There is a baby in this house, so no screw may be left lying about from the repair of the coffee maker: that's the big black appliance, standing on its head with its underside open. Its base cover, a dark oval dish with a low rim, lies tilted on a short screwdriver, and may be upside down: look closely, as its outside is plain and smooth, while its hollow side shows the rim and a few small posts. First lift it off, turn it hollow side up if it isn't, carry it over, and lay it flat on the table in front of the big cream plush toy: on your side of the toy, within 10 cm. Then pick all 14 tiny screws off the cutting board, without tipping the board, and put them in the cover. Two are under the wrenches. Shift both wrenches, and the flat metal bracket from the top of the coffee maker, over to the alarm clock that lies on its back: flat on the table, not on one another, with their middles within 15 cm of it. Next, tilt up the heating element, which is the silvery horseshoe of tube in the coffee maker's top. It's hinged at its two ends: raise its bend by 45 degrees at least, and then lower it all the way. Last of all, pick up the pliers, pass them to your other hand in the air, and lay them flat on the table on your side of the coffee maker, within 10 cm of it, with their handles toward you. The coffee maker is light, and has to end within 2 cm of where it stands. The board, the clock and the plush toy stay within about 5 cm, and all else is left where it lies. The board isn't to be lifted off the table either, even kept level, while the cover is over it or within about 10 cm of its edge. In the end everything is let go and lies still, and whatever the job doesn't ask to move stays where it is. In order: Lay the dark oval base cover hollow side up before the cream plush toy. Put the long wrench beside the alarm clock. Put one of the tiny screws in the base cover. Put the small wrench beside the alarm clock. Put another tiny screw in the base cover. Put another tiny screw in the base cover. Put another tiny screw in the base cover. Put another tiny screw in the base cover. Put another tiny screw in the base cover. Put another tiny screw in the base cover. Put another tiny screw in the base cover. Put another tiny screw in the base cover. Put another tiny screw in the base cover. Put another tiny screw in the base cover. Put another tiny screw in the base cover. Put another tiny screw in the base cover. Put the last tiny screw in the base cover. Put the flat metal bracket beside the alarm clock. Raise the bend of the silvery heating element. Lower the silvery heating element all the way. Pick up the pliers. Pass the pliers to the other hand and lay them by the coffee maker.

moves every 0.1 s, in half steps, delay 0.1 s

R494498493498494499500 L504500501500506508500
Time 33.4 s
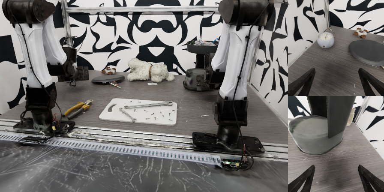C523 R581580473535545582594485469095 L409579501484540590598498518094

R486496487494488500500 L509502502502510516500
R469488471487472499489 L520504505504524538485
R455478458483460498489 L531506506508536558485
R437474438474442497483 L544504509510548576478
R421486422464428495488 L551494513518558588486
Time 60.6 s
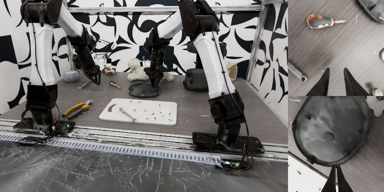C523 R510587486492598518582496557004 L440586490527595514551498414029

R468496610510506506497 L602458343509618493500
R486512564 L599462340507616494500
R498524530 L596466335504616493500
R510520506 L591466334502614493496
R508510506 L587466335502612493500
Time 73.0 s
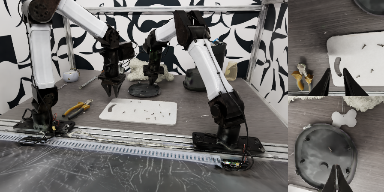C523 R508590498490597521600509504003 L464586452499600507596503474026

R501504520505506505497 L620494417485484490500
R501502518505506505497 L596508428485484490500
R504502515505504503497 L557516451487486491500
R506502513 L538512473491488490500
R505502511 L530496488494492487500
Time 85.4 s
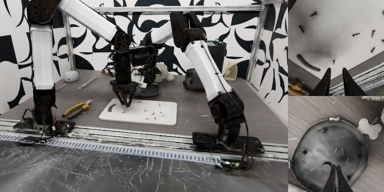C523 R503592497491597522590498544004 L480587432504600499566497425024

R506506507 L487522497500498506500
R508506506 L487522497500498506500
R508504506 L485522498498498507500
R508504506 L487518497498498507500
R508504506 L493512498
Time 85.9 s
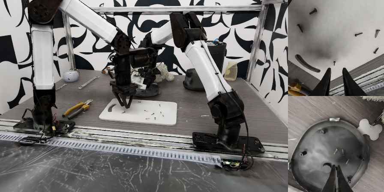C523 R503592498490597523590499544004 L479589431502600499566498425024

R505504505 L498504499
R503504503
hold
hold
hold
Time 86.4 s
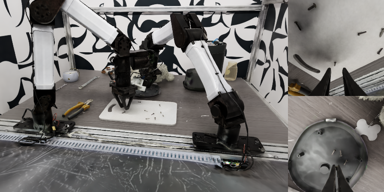C523 R504593498490597523590499544004 L479590431501600499567498426024

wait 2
L498512501500504500500
L494522502500510500500
L494530502500512500500
L499530504501514498500
L504524507501510498500
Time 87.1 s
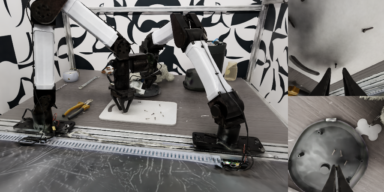C523 R504593498490597523590500544004 L477593431500600498566499425024

L507520509503508495500
L508512508501506496500
L504508507
R500498500500500500514 L504508507
R500496500500500500513 L504510505
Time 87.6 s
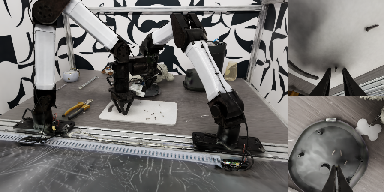C523 R504593498490597523590500544004 L477596431500600498563499423024

R500496500500500500510 L504508507
R500496500 L504508507
R500484494 L504508507501502498476
R503474489 L504508507501502498476
R517452462 L504508505499502498491
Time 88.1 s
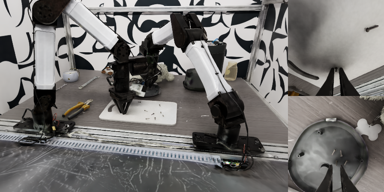C523 R504593498490597522590500544016 L477596431500600499563499422010

R529432438498502499500 L501508504
R555428404498506499500 L501508504
R570426394500510500500 L501508504
R585444377500514500500 L502494508
R589460380501518502500 L503478510
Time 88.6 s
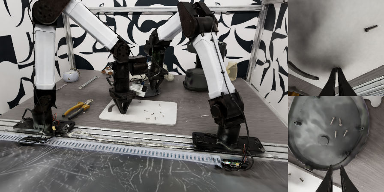C523 R513588480493599515591500542016 L477596431500600498562498422004

R577474373498520501505 L496448532503496497498
R560476365496522499505 L495420557505492495498
R525476358496524499506 L480422601510482491498
R500480351491526498500 L466436632513476486498
R471484348489526497505 L461460654513470486498
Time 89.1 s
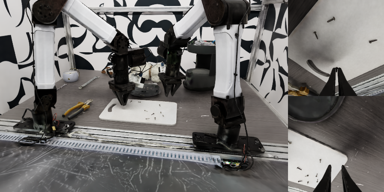C523 R527586455496599509595501532021 L477590439503600500567498426004

R461488349484528494500 L475470667515468486498
R471504373484530494500 L527472673516468481498
R484518395486530494500 L562478672518470481498
R498526434490526494500 L594478663515470479498
R503522464495518497500 L608476653515468479498
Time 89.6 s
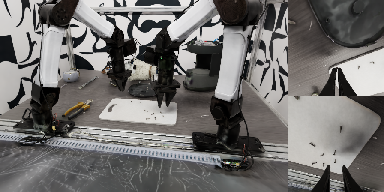C523 R518587427499600500598501522026 L474588476510599509584497446004

R503510487502512499500 L604478635511468480498
R503504495502508501500 L591484618508470483498
R503500495 L555506578504478491498
R504498493 L527524545498484494498
R504498493 L504528515496490499498
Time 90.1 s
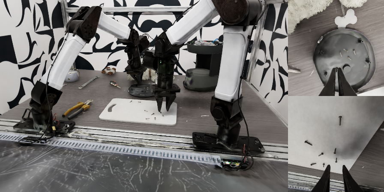C523 R518589425499600500599501516026 L492589501517597519591492459003

R506498492 L505518511499494496498
R504498493 L509504512503496495498
R503496495 L511494511504496493498
R499494498 L508496508503496495498
R500494500 L505496505
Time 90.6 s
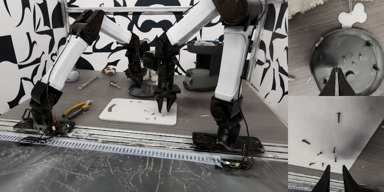C523 R518590424499600499599501515026 L492594502516597519592492461003

L505494503
L505494503
L504494501
L504494501
L504494501
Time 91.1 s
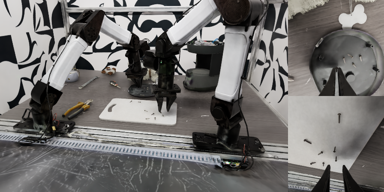C523 R518589424499600500599501515026 L492594502517597519592492462003

L504494501
L504494501
L504494501
L504494501
L504496501
L504494501
R498512501502504499500 L504496501
R498524499502508499500 L502496501
R495532497500510500500 L502494501
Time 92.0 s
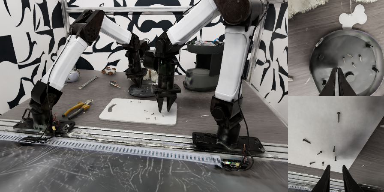C523 R519590424500600500599501515026 L492594502517597519592491463003

R495538497500510500500 L502496501
R496538501500508500500 L502496501
R496538501
R497530503
R497522505
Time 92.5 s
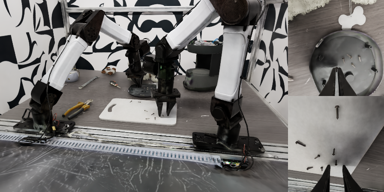C523 R518594423499600500599501511026 L493594502517597519592491463003

R499516502
R500516500
R502516499
R502516499
R502514499498500499474
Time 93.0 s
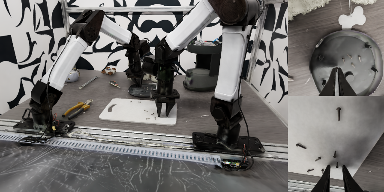C523 R518594424499600501599501510026 L493594502517597519592491463003

R502508499499500498474
R499508498498500501489
R499506496
R501506496
R501506496
R501506496 L500498500500500500514
R501506496 L500498500500500500514
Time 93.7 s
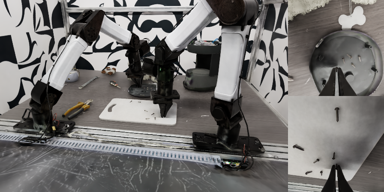C523 R518595424500600501600500510004 L493594502517597519592491463004

R503506497 L500496500500500500511
R503506497
R502492499 L498484494
R502478501 L498474486
R504448524500498500497 L490454457
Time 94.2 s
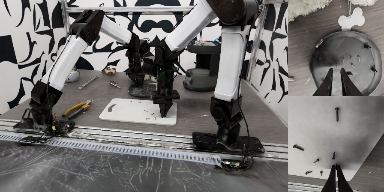C523 R518595424500600501600500510004 L493594502517597519592491463016

R506418546502496499496 L483434430
R511422594511486503496 L463440388500502500505
R525444630518478503496 L450460362501504502505
R529472652519470501496 L437488347499504502500
R519482667520464499496 L436502352501502502500
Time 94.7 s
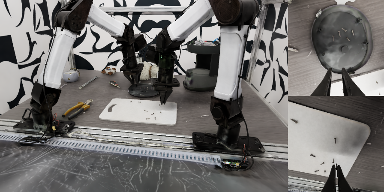C523 R518587435497600504599503511004 L488585487518597517591491461020

R490478683526462503496 L445504353502506501500
R471472690530462504496 L454500355504508501500
R458468688531464506496 L480498352502518506500
R453470683528466505496 L497502347498526509500
R458476663524470504496 L535506354494540516500
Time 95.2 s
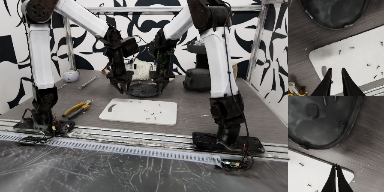C523 R516588471494599514596501528004 L478584451518597514586491450020

R465484644519476503496 L552512357490548525500
R484502592513482501496 L572512379490554530507
R496518555506488500496 L590510397490556530507
R504516524504492499496 L569524419490548530505
R502508522506494500496 L546538432489544528500
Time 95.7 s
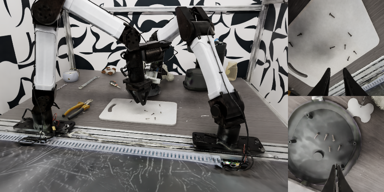C523 R511592492492598520592499538004 L498583426513599504563495423026

R498496523509496504496 L505546457492528525500
R500492523509498504496 L485544477495516520500
R503492518507498502496 L476530490497508513500
R504492515 L479520493497506511500
R504492514 L479520493499504511500
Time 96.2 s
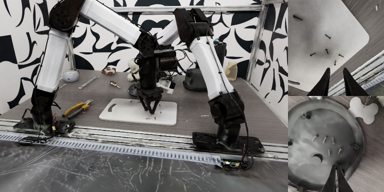C523 R510594493492597521592499539004 L503588419506600500552497415027

R504492514 L479520493499504511500
R506492513 L479520493499502511500
R506492513 L479520493499502511500
R505492511 L480518495499502511500
R503492510 L482514495498502509500
R500492506 L487508497
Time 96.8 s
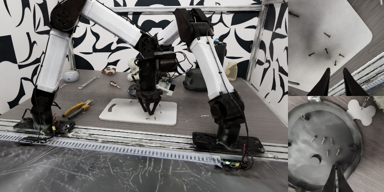C523 R511594494491597522592499540004 L503589419504600500551498414027

R497492505 L493502498
R497494505
R497494503
R497494503
R497494503
R497494503
R497494503
R497494503
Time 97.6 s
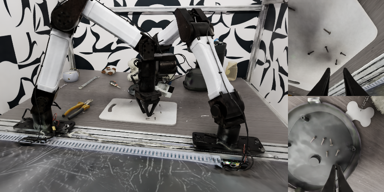C523 R511594494491597523592499540004 L501590419501600499551499414027

hold
hold
hold
hold
L500510500500506500495
L498522501500514500495
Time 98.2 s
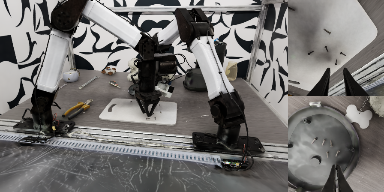C523 R511593495491597524592499540004 L501590419501600499551499414027

L498532501500516500500
L500536500501518498500
L507532502501512496500
L511526503500508494500
L516516504500504494500
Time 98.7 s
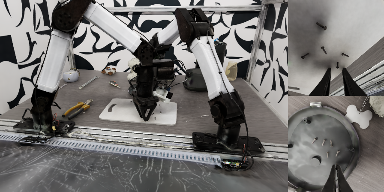C523 R511593495491597524592499540004 L498595418499600499544499410023

L516510504500502494500
L511510503
L511510503
L511510503
L511510503
L511510503501502496477
L509510504501502496477
L507506502501500498492
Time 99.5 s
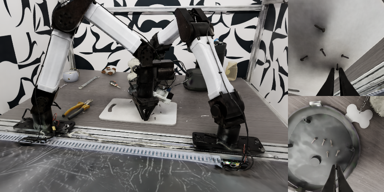C523 R511593495491597523592499540004 L499596418499600499542499409006

L506506500
L506506500
L506506500
L506506500
L506506500
R500500500500500500514 L506504500
R500500500500500500512 L506504500
R500498500500500500510 L505490503
L506474507
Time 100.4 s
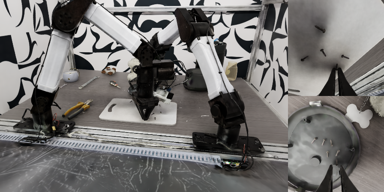C523 R511593495491597523592499540016 L499596419499600499542500409004

R500484494 L490444524501492496497
R503474489 L476416542502486493497
R519454462498504501500 L438416575506466486497
R536432440498508501500 L402422604511448480497
R565436403494516500500 L382446630515434477497
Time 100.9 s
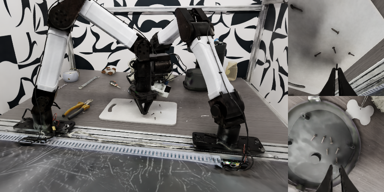C523 R512592492492597521592499540016 L496591425505600500550498413004

R589446384492524500500 L393464646516428477497
R590472361487534499505 L442472665518436476497
R580490347483540498505 L481470681519446478497
R532496338481544499506 L527468683518462481497
R496496333481546497500 L557468685515474486497
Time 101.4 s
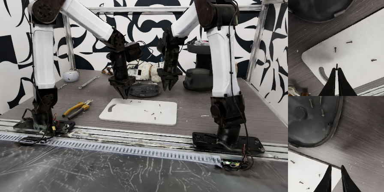C523 R527585467496599513597501525021 L479588454513599510581495442004

R459496337482546497505 L575468676511484489497
R447498338480546495500 L577466666510488491497
R459514364482544495500 L562472643505490495497
R473526387484542494500 L546478622501492498497
R493534429488534495500 L517500578496494501497
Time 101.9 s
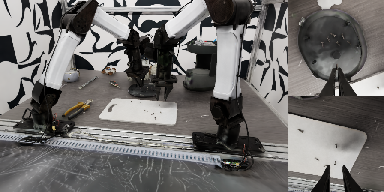C523 R516585438498600503600502505026 L496588491520596520588492452004

R503532460495524497500 L495516543495496504497
R508520485499516498500 L480518510493500506497
R508514492502510499500 L484510502
R506508492 L488496503
R508508492 L489492505
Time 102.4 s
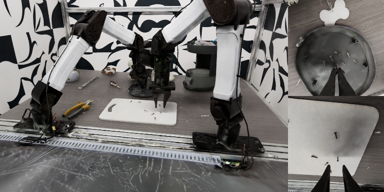C523 R515589432499600500600501494026 L498594498518597518588492454004

R508506490 L489490505
R509506489 L488490503
R508504492 L486488504
R505498496 L486488504
R500494500 L486486504
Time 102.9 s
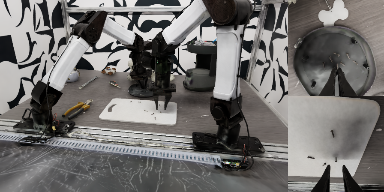C523 R516591431500600499600500492026 L498595498519596518588492453004

R501494502 L486488504
L488488501
L490488501
L495488497
L498488499
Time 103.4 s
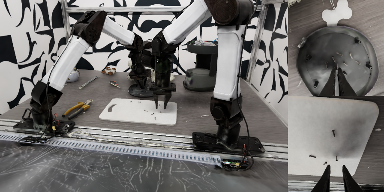C523 R516590431499600500600501492026 L497595499518597518588492454004

L500486500
L502486501
L503486503
L505486503
L505486505
L505486505
L503486503
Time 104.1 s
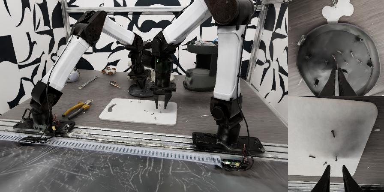C523 R516590431500600500600500492026 L496595498517597517588493454004

L503488503
L503492503
hold
hold
hold
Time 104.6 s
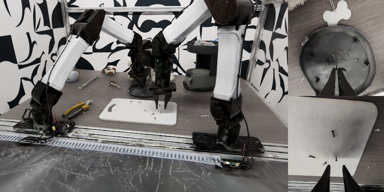C523 R516590431500600500600500492026 L497593499518597518588492454004

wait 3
L500504500
L500504500
L500504500
L500504500
L499506498
R499512498499496498500 L499510498
R498524499499494498500 L499514498
R498532499500492500500 L499514498
R494538502500490500500 L499514498
R493534504500492500500 L499514498500498500514
R489528507501494502500 L499514498500498500513
